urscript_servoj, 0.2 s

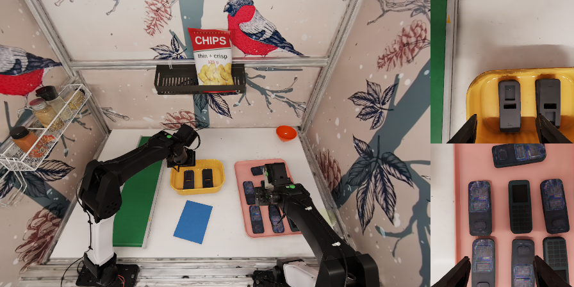R joints 11 66 44 -40 4 4, 273 -264 110, 46 3 -89, 9 -100 1, 66. L joints -32 115 100 -55 -12 -36, 412 86 127, 39 2 -92, 10 -99 2, 62. Camera -131 -86 847, 68 4 -74, 4 -100 -1
servoj([0.1947, 1.1494, 0.7664, -0.7047, 0.0619, 0.0649]) # right
rq_move(64) # right
servoj([-0.5581, 2.0116, 1.7510, -0.9646, -0.2167, -0.6320]) # left
rq_move(76) # left

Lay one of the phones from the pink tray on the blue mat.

servoj([0.2093, 1.1593, 0.7935, -0.7581, 0.0405, 0.0519]) # right
rq_move(65) # right
servoj([-0.5690, 2.0581, 1.8192, -1.0423, -0.2029, -0.6480]) # left
rq_move(78) # left
